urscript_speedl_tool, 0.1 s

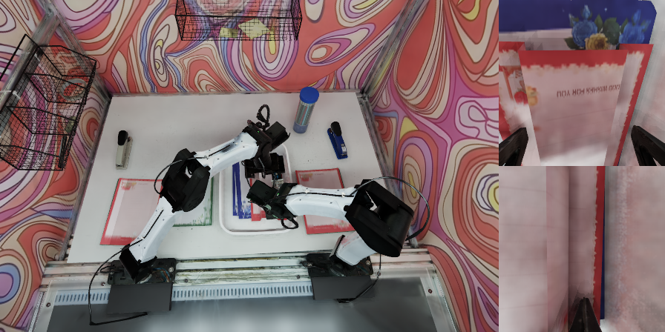R 119 875 324, 14 92 35, 98 -17 7, 0. L 71 867 450, 19 98 4, 98 -20 6, 91. Camera 900, 1 87 49, 100 -1 0

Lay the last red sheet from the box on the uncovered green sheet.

speedl(in_tool([0.000, 0.000, 0.000, 0.00, 0.00, 0.00]), a=5) # right
rq_move(255) # right
speedl(in_tool([-0.001, -0.012, 0.000, 0.00, 0.00, 0.00]), a=5) # left
rq_move(113) # left
